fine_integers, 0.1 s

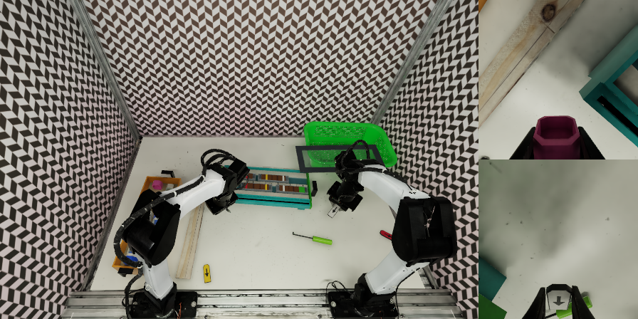R 304 -290 85, 5 -4 -100, -69 -72 0, 21. L 301 149 93, 20 17 -97, 60 -80 -2, 35. Camera -129 80 883, 63 -1 -77, -1 -100 1
30399,-29035,8466,28927,-11598,914,2103,30063,14861,9330,-28663,-9458,-3668,3527

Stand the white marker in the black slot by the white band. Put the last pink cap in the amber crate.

30861,-28275,9484,28643,-10948,2869,944,31112,17705,11474,-29505,-7708,-4062,2312
